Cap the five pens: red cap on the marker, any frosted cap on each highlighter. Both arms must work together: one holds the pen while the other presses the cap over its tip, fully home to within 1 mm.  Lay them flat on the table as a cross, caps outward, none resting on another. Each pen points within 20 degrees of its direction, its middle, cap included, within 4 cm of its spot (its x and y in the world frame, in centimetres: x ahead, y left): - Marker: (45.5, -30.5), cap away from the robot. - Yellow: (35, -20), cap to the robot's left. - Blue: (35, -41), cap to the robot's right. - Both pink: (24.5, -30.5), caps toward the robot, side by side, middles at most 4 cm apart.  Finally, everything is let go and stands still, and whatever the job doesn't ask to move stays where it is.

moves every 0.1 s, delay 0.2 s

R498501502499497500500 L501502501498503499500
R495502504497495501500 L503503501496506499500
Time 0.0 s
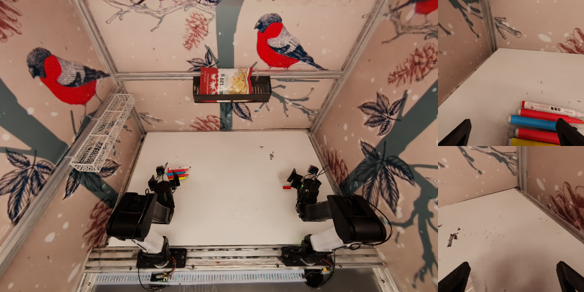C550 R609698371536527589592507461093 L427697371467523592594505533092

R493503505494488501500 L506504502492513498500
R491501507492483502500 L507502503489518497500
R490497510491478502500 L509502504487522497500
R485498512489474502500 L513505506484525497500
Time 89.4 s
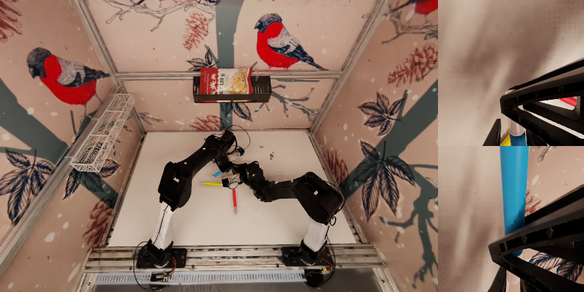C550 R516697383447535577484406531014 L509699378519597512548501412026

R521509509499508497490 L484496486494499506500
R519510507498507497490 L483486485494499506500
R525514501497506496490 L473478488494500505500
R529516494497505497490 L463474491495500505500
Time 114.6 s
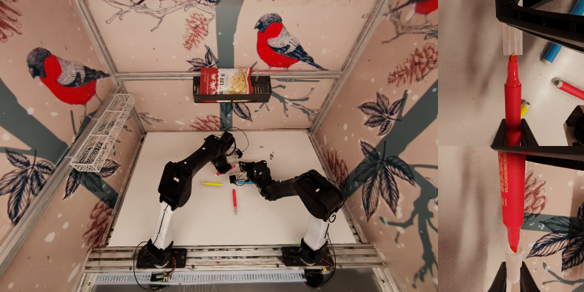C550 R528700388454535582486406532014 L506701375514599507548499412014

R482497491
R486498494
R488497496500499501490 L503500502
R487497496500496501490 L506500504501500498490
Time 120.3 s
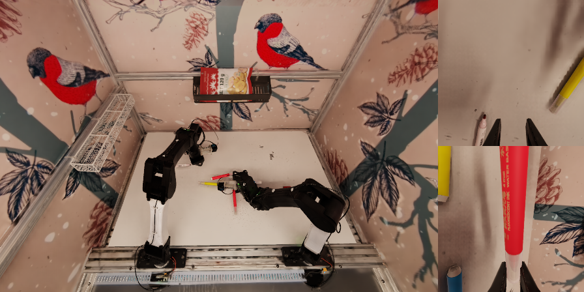C550 R519701373474546585493412546014 L472701390515598509534504406026

R504504484490517497490 L463518495492513500500
R503503487492513497490 L471516494492510499500
R506506486491514497490 L470515495493510499500
R509510484489516496490 L470513495493510499500
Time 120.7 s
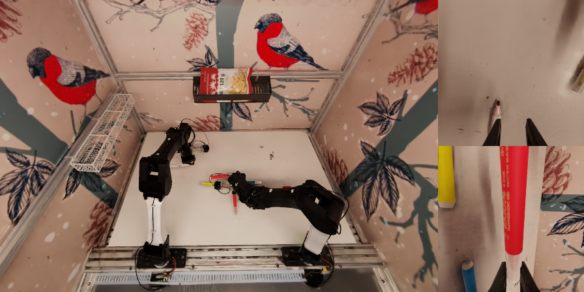C550 R518701371485552584499415553014 L461704393515599509525505403026

R507511482488517495490 L466514497493510498500
R506513477486520495490 L463517496492509498500
R509519473483523494490 L462519493491509498500
R513522470482525494490 L472516489490507498500
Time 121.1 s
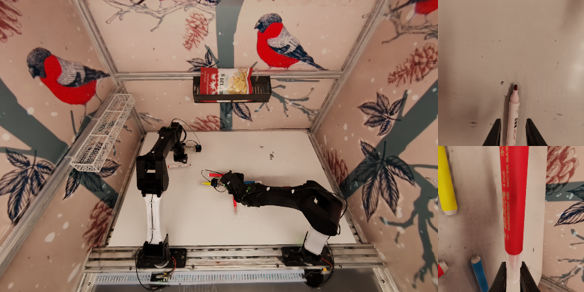C550 R517698368494558581509419558014 L450707398515598510517507402026

R516521468481526494490 L481513486490506498500
R519520466481527494490 L493508482490504497500
R519518465481527494490 L500505479490503497500
R518518463480526495490 L503504479490502497500
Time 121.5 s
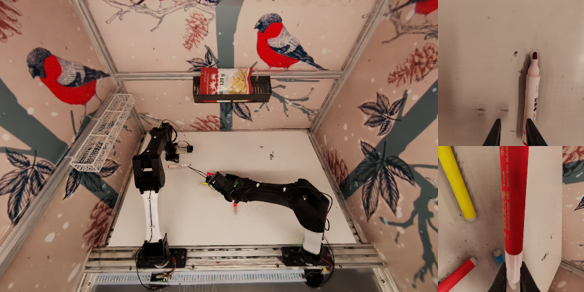C550 R514700363508569572526429565014 L439711402514599509512507401026

R518518461480525496490 L503504479490501497500
R518517460479525497490 L503504480490500497500
R517516460480525498490 L503504479490500497500
R515515460480525499490 L502504481491499497500
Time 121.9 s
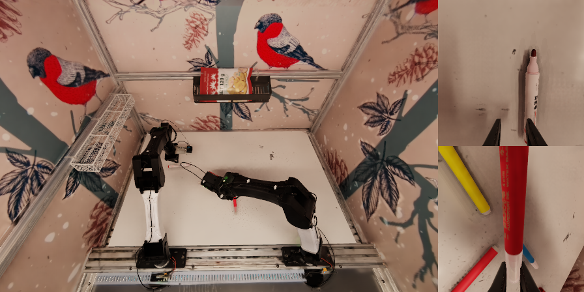C550 R514702358519580557547441566014 L439711402514599508509507401026

R514514459480524499490 L501503484493499498500
R513513459481524500490 L500503488495499499500
R512512459481524500490 L500503492496500499500
R512512460482524501490 L501502494
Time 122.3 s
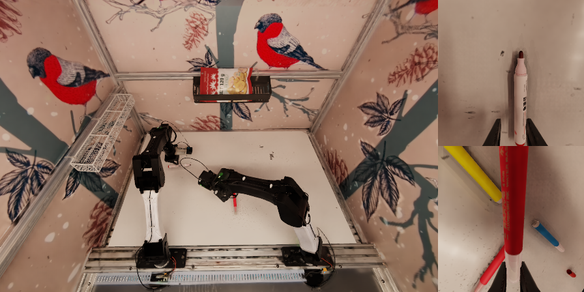C550 R513703351522589541567456560014 L439712398516599503509502400026

R511512460482524502490 L501502496
R511512461483524503490
R511511462484524504490
R512511462485525505490
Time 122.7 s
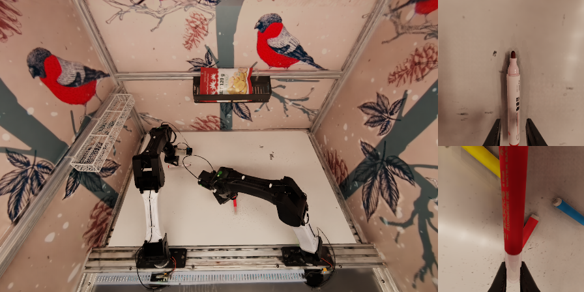C550 R511705344519595524584472547014 L440712397517599500510499400026

R512509463486525506490
R509505466488525509490
R506504469490525511490
R505509473492522510490
